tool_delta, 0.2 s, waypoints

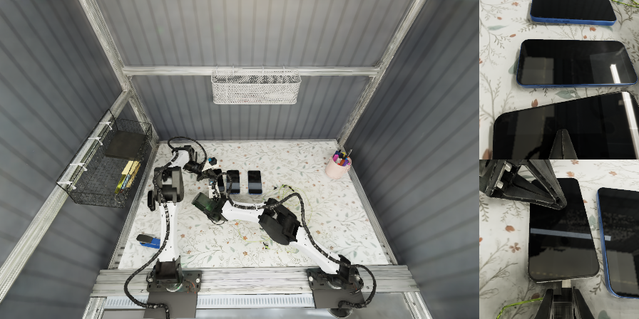R -116 877 484, -3 60 80, 99 -10 11, 18. L -137 871 593, 79 61 -4, -1 -6 -100, 0. Camera 894, 0 77 63, 100 1 0

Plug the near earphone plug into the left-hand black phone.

R505495508502501502482 L486496504501494503500
